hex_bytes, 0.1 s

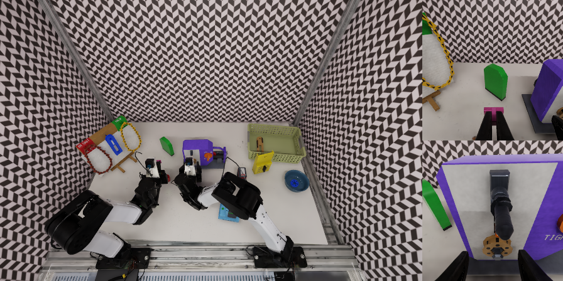R -102 810 504, -3 21 98, 100 1 3, 58. L -246 737 461, -5 11 99, 100 0 5, 4. Camera 878, 0 78 63, 100 0 0

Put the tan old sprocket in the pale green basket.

800800800800800800617800800800800800800FFF
